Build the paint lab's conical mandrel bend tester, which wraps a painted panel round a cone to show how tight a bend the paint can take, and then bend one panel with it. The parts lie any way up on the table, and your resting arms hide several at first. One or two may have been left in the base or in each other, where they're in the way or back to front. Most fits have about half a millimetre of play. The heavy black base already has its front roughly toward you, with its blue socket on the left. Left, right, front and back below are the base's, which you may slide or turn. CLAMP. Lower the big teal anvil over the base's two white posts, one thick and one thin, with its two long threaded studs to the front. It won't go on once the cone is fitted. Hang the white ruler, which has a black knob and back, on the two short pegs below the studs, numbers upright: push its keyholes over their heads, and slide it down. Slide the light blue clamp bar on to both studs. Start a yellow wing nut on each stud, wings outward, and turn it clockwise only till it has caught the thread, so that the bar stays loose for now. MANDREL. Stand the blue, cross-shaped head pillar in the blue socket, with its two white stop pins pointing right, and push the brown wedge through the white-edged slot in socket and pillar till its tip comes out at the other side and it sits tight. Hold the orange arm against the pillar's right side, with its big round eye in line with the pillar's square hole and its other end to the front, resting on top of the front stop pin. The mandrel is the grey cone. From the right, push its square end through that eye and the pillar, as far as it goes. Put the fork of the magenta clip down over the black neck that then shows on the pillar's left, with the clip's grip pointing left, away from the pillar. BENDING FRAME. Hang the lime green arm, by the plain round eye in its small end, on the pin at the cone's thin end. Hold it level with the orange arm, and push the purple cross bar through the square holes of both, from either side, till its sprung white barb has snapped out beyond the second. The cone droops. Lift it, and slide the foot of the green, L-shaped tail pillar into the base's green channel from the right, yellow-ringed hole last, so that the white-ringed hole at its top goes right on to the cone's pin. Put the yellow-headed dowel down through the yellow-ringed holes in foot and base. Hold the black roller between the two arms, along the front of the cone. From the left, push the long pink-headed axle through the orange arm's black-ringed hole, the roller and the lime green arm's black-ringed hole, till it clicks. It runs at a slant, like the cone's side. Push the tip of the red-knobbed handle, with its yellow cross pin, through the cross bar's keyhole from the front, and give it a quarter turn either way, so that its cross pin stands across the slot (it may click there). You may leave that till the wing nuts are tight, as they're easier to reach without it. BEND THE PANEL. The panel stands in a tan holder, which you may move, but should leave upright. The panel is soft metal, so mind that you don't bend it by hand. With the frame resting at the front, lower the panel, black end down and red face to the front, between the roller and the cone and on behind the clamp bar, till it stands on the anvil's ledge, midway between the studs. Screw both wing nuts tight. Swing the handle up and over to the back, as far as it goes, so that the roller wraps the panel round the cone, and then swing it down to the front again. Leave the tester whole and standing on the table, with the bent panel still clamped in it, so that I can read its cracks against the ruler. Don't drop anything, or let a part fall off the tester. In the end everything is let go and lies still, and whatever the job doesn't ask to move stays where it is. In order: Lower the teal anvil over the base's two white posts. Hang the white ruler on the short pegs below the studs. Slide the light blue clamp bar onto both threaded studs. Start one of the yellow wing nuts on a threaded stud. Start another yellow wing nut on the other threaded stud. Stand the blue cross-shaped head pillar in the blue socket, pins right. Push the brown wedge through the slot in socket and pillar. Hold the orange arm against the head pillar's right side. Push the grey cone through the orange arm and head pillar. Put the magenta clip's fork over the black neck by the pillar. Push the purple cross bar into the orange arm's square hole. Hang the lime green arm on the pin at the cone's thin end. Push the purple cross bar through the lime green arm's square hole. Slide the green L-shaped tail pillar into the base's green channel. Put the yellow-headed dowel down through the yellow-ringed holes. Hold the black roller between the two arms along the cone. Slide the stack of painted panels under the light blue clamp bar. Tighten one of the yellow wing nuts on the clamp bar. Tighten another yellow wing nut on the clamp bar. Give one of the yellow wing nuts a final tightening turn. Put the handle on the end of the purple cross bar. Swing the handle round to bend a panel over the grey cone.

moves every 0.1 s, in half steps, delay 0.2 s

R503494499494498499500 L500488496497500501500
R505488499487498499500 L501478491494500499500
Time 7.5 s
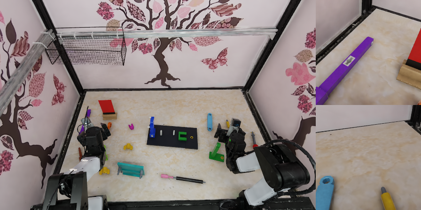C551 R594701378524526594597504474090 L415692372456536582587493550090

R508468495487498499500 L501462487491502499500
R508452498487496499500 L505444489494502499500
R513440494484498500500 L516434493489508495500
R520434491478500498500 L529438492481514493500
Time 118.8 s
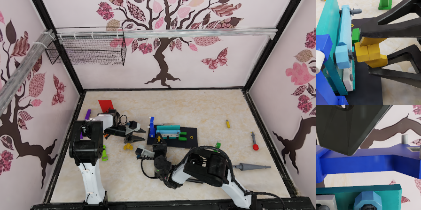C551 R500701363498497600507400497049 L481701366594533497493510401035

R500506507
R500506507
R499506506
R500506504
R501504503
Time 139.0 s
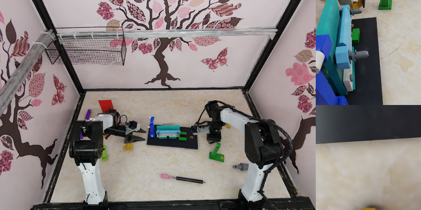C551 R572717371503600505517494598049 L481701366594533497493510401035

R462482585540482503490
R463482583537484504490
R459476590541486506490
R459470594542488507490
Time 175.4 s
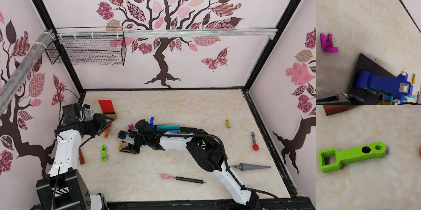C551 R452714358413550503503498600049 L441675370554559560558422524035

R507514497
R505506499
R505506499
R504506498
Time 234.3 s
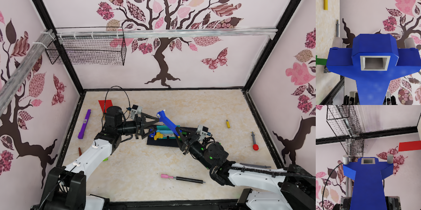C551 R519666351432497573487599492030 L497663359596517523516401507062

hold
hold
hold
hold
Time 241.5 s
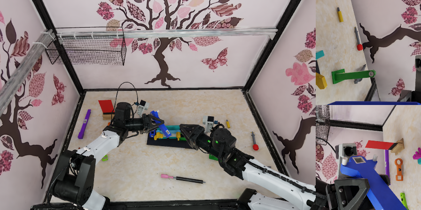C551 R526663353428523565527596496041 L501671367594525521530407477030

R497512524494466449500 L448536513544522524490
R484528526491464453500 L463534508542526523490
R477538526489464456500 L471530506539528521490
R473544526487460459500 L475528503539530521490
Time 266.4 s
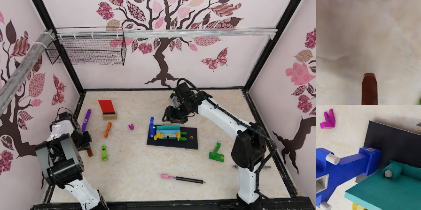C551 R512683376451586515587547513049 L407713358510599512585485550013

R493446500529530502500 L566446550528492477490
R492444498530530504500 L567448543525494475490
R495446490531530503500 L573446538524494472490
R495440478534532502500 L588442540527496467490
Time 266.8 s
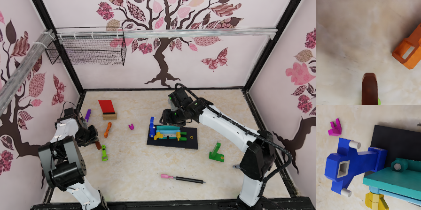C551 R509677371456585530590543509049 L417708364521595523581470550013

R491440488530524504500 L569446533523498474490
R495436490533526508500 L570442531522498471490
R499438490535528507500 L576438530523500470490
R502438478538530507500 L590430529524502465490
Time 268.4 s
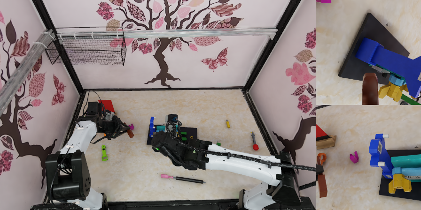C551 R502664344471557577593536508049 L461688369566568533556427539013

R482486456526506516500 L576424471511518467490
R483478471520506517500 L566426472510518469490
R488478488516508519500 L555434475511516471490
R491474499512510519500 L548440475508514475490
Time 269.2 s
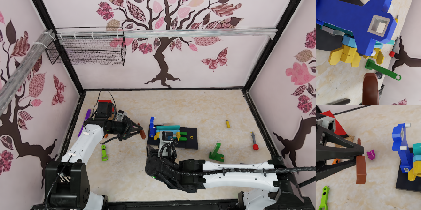C551 R495666332466545582591539516049 L478679362581554524545417533013

R497492517506508509500 L524456487508510484490
R496496521506508506500 L527456486509510482490
R495500523506508506500 L527456486509510482490
R497504524505508503500 L525458485508510484490
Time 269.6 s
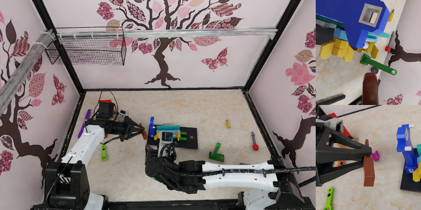C551 R494665332465544583590541516049 L480678361583551522543416533013

R496504521505508503500 L521456489509510485490
R498502515503506502500 L517458492511508486490
R497500512504506505500 L514458492510508487490
R498500511504506505500 L513460494512508488490
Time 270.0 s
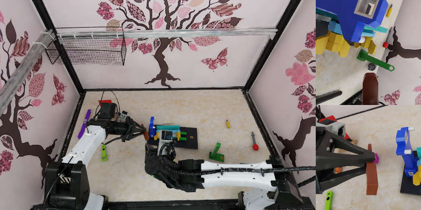C551 R494666334466543583590541516049 L482677360584550520542416534013

R498500511504506505500 L513460494512508488490
R498500511503506502500 L513460494512508488490
R499500509503506502500 L512462496511506490490
R502498508503504502500 L508470498510504492490
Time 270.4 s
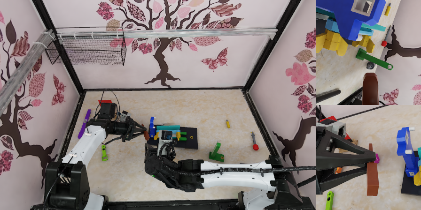C551 R494666334465543584589542516049 L482677359585548519541415533013

R501492505 L504480500506502494490
R502494504 L502490504
R503496502 L500496504
L498500503
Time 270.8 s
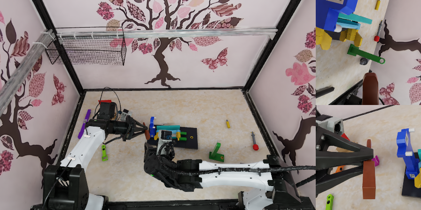C551 R493666335466541585589543515049 L484673359588544519538412529013

hold
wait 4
R486494512499496502500
R470488526497492501500
R467496539497494501500
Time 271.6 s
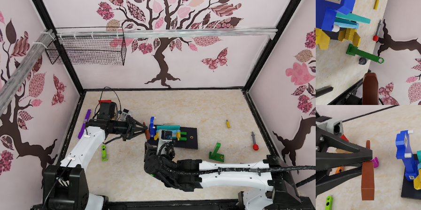C551 R494666335467541585589542514049 L484672359588544519537412529013

R463504538498494503500
R466510529498494503500
R469512521498494503500
R472510516498494503500
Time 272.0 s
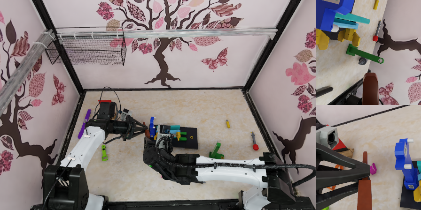C551 R493667342469541585590541513049 L484672359588543519537412528013

R473506514498494503500
R476506513498496503500
R477502507498496503500
R477502507497496505500
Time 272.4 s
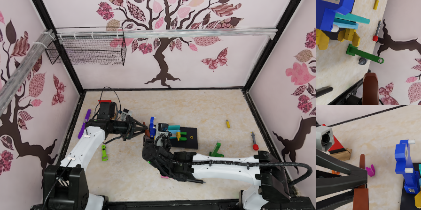C551 R492669345469542585591540513049 L484672359588543519537412528013

R477502507497496505500
R478502510499496506500
R477500507499496506500
R477498503499494506500
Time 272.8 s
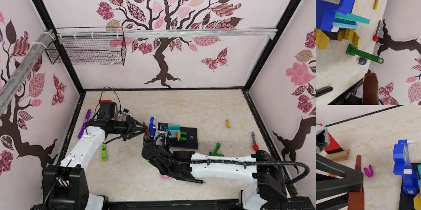C551 R491671347470542586591539512049 L484672359588543519537412528013

R478498498498494503500
R479498499498494503500
R480500497498494503500
R480500497498494503500
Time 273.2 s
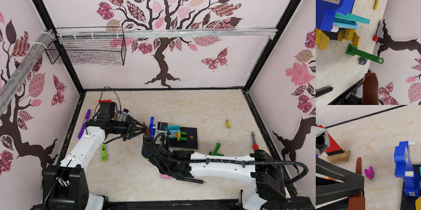C551 R491671347470542586591540512049 L484672359588543519537412528013

R482498498
R487494499
R491490499
R497492501
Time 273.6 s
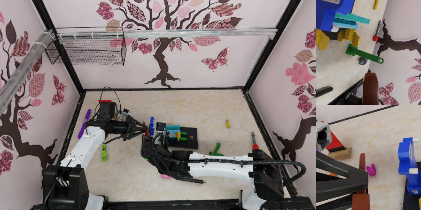C551 R489672347468543585590540514049 L484672359588543519537412528013

R500498500
hold
R502500501500502500460
R502500501500502500460
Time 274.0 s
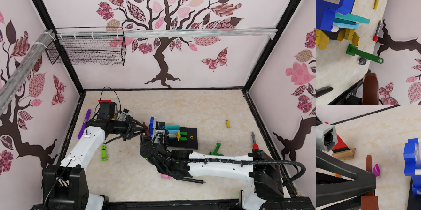C551 R488671347467542584590542514049 L484672359588543519537412528013

R503500499500502500470
R500500500500500500487
R500500500500500500488
R500500500500500500488
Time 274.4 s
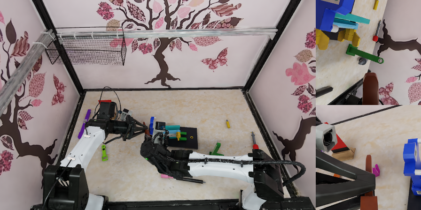C551 R488671347467542584590542514013 L484672359588543519537412528013

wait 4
L500500500500500500514
L500500500500500500511
L500500500500500500509
hold
hold
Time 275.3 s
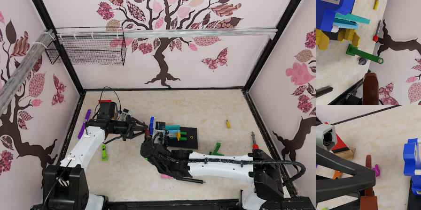C551 R488671347467542584590542514013 L484672359588543519537412528024

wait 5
L482488491504506500500
R500502500 L465476481511510502500
L451480489508508502500
L442492495503506502500
R507514493498510499490 L464530506490506508500
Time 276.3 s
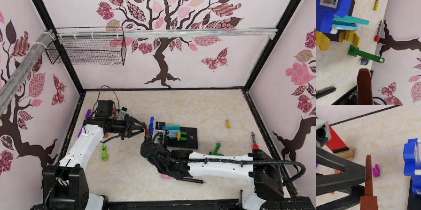C551 R488671347467542584590542514013 L481670359587545520540412524024

R516528486497520498490 L482560515481506512500
R523540481497530498490 L495578520476506516500
R522532483497526498490 L496562514482502515500
R516540474500524493490 L502562513482504515500
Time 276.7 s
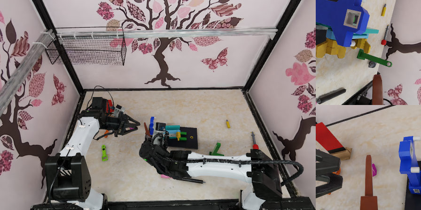C551 R489673347471543585590541510013 L474674364585549518544414527023

R511546467503522488490 L510566511479504515500
R506556459505520484490 L511576516475504515500
R504570458507518476490 L512584512473506514500
R507574465512518472490 L511582509474506512500
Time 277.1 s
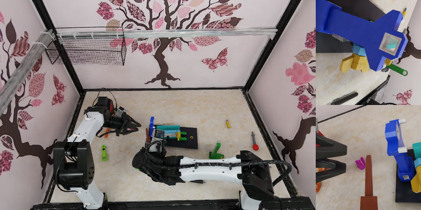C551 R488680342479545587592538502013 L474684368581557512551420533023

R508568472515518472490 L511574505478506510500
R513572487520520470490 L511562493480506509500
R517572503526520469490 L511554486483506508500
R520562512527520472490 L509540485487506506500
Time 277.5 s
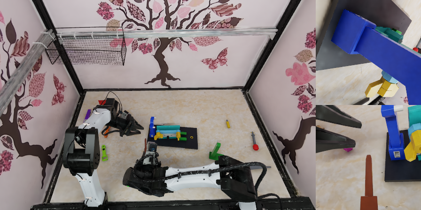C551 R485693336489545589596526498013 L476697371578562503556428541023

R524556529527518472490 L506526487491504504500
R524544538526518473490 L503514488493504503500
R522538544526516476490 L502508489
R522522537521514480490 L502506489
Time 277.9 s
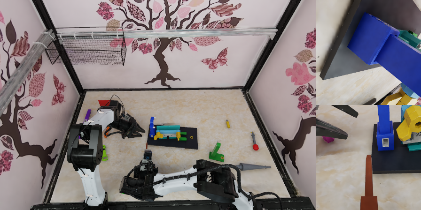C551 R485707337501538592599513494013 L477703371577564498559432543023

R523518531518510483490 L503508488
R519512523514508485490 L502508485493502500500
R516514519513506487490 L503508488
R519520519509506485490 L500506488
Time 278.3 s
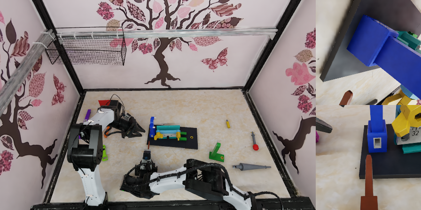C551 R486713343507533594599508490013 L478703371576565498559431542023

R520518517509506485490 L499504490
R520510517508506486490 L501504491
R522504518509506489490 L501502494
R522498521509506489490 L500502496
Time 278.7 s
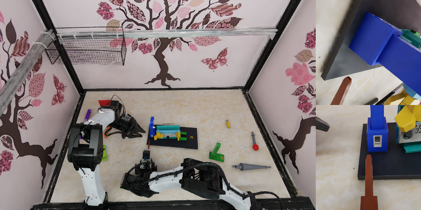C551 R486716345509531595599506489013 L478703371576565497560432543023

R524498522508506491490 L500502496
R526502518507506488490 L499502497
R526504511506504487490
R526506504506504487490
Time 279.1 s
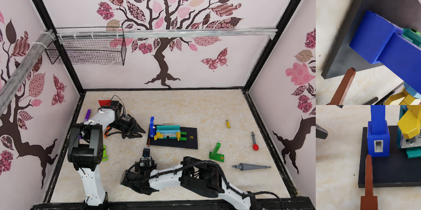C551 R486716348510531595599507488013 L478703370576565496560432543023

R526506500506504487490
R526506500506504487490
R526506500506504487490
R527506498504504486490
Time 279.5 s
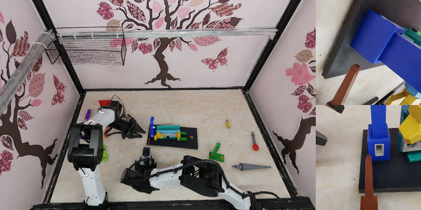C551 R486716349510530595599507488013 L478703370576565496560432543023

R524504498505504489490
R516502500504504490490
R512500500501502494490
R507500500
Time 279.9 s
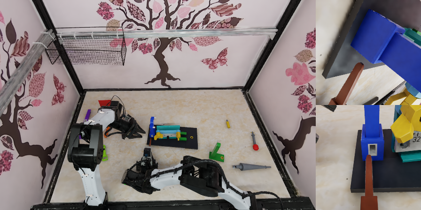C551 R488716349512528595599503487013 L478703370576565496560432543023

R503502499
hold
hold
hold
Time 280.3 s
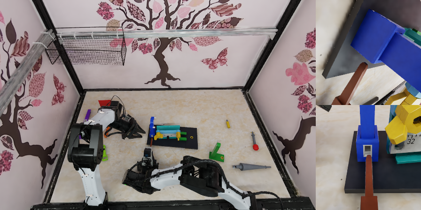C551 R489716349513527595599501486013 L478703370576565496560432543023

hold
R499502506
R499502513
R498504518502500501490
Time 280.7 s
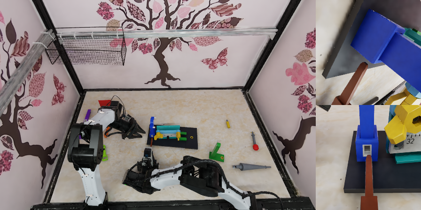C551 R489716349513527595599501486013 L478703370576565496560432543023

R496504514
R494502506
R493502500
R494504499
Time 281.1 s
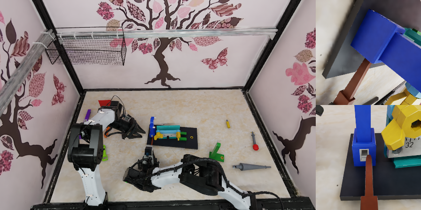C551 R490717351514527595599502485013 L478703370576565496560432543023

R496504500
R496504500
R497504498
R497504498
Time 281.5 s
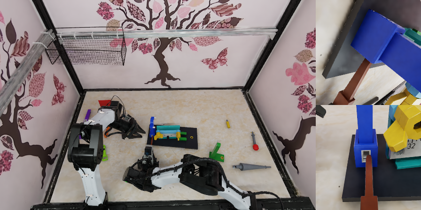C551 R490716351514527595599502485013 L478703370576565496560433543023

hold
hold
hold
hold
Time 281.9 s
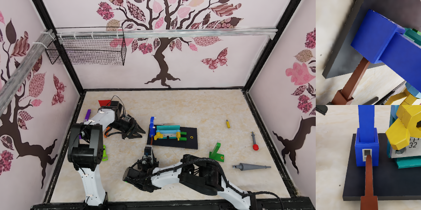C551 R490717351513527595599501486013 L478703370576565496560433543023

R498500499
R497500498
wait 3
R498496499
R498496499
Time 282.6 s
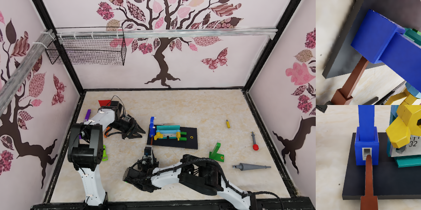C551 R490717351514527595599501486013 L478703370576565496560433543023

R497496501
R496496500
R496494500
R496496500
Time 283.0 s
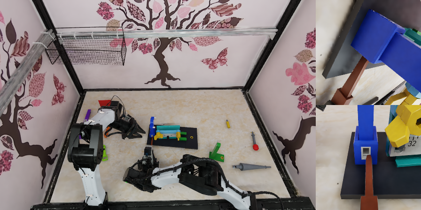C551 R490718351514527595599500486013 L478703370576565496560433543023

R497498501
hold
hold
R498498499500498500490
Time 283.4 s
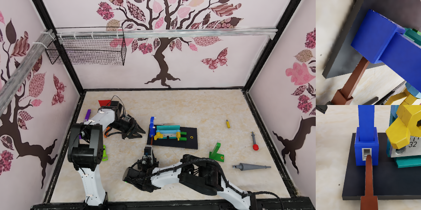C551 R490717351514527595599501485013 L478703370576565496560433543023

R497498498
hold
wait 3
R502500504
R506502509499500497490
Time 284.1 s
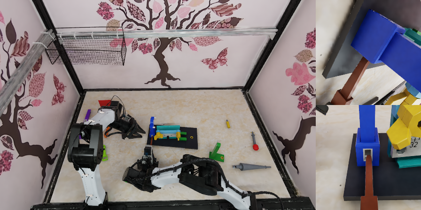C551 R489717351513527595599501486013 L478703370576565496560433543023

R509504512
R507502511
R506502509
R506502509
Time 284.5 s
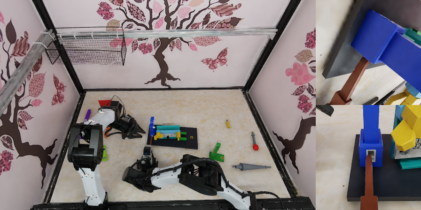C551 R489717351513526596599501487013 L478703370576565496560433543023

R509502508
R509502508
R509502508
R509502508
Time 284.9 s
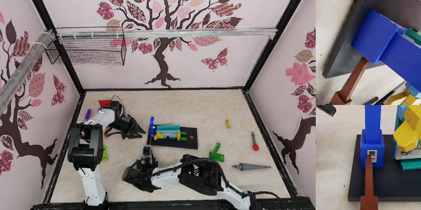C551 R488717352513526596599501487013 L478703370576565496560433543023

R507502507
R506502506
R504500505
hold
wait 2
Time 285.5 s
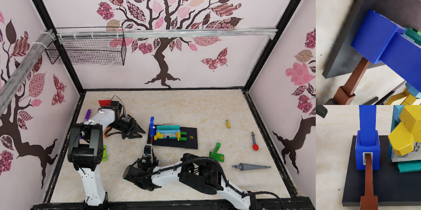C551 R490717353514526595599500486013 L478703370576565496560433543023

R499498497
hold
R499496497
R498496499
R498496499
R498496499
R498496499
R498498508499498497490
R495500516499496495490
R494498522
R495498527
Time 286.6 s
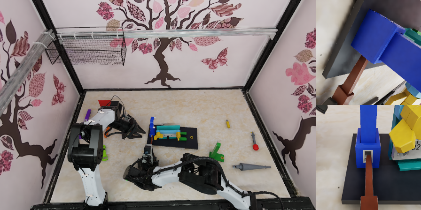C551 R490718353513527595599498487013 L478703370576565496560433543023

R498506529
R498514529
R498514529
R498512529
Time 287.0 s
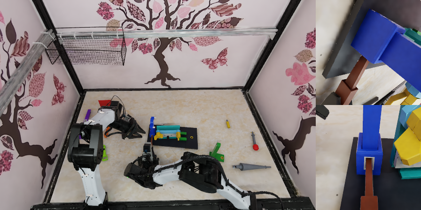C551 R490717356513526596599496487013 L478703370576565496560433543023

R498512529
R499510528
R499510528
R499510528498498503490
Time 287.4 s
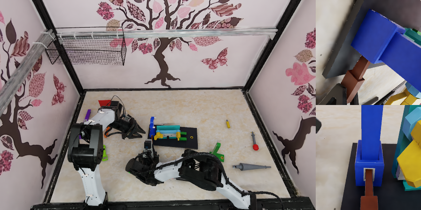C551 R490717360513526596599497487013 L478703370576565496560433543023

R500508526
R499506525500500504490
R499506521
R500504523500502504490
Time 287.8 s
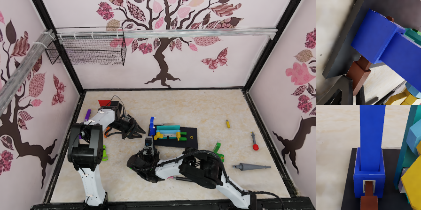C551 R491717363513527596599498487013 L478703370576565496560433543023

R501502529500502507490
R502502532500502507490
R502502532500502507490
R502502532500502507490
R502502532500502507490
R502502532500502507490
R501502529501502505490
R502502524
